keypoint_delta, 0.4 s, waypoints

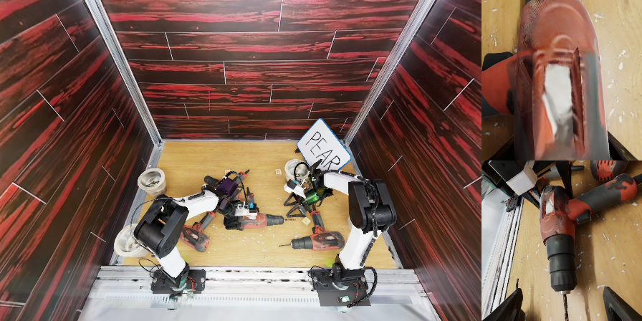R 196 814 389, -82 51 -24, 6 50 86, 78. L -5 862 358, 50 86 -7, -3 -6 -100, 69. Camera 897, -1 78 63, 100 1 0

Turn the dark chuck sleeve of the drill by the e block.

R511468492510519495519520504 L504491515513498553513487471
